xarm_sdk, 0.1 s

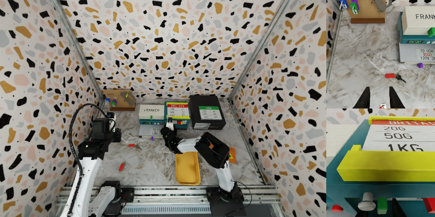R 424 -3 84, 96 -3 -29, -3 -100 1, 32. L 269 303 248, 70 0 -72, 0 -100 0, 27. Camera -100 59 905, 63 -2 -78, -1 -100 2
right.set_servo_cartesian([424.3, -3.3, 83.7, 178.9, -72.9, -0.6])
right.set_gripper_position(290)
left.set_servo_cartesian([269.1, 303.2, 248.2, 179.8, -44.1, 0.2])
left.set_gripper_position(246)

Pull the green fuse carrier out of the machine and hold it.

right.set_servo_cartesian([428.7, -2.8, 88.1, 181.0, -73.6, -2.1])
right.set_gripper_position(249)
left.set_servo_cartesian([269.0, 303.2, 248.1, 179.9, -44.0, 0.2])
left.set_gripper_position(247)
